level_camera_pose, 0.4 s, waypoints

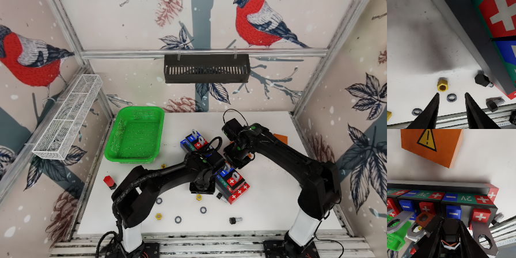R 163 744 425, -12 98 12, 59 17 -79, 26. L 43 829 335, 9 99 5, 99 -8 -9, 42. Camera 887, 0 77 64, 100 0 0
R541686356488598512559517421026 L511707334509599505599492491042

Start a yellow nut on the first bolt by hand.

R540686356487599511560516421000 L506708331500600500600500497042
